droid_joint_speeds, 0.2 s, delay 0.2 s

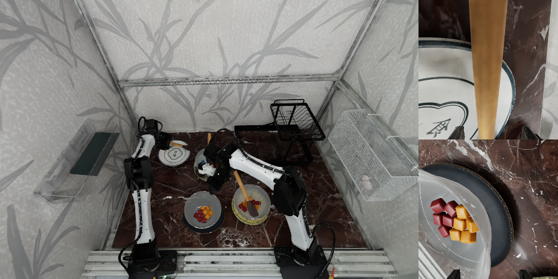R joints 45 119 107 -73 -20 -2, 255 34 123, -18 29 -94, 72 -61 -33, 44. L joints 5 145 129 -43 25 -69, 608 286 61, 50 -37 -78, 75 -26 60, 41. Camera -132 36 904, 67 1 -75, -3 -100 -4

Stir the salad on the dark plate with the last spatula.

[0.03, 0.06, -0.01, 0.02, 0.01, 0.01, 0.54, -0.03, 0.21, 0.26, -0.05, 0.00, 0.01, 0.59]
